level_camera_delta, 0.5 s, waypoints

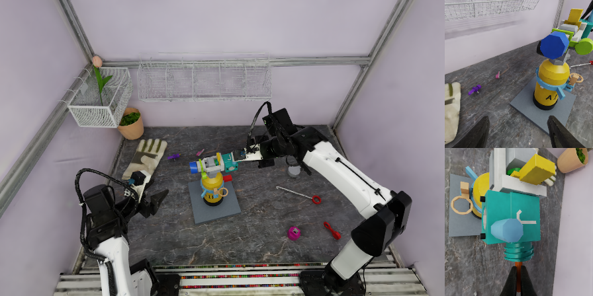R 84 606 458, -58 75 31, -20 -51 84, 7. L -212 649 360, 57 29 77, 80 2 -60, 62. Camera 878, 0 77 63, 100 0 0

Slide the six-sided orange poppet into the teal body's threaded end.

R493496498500497504493 L500500500500500500501
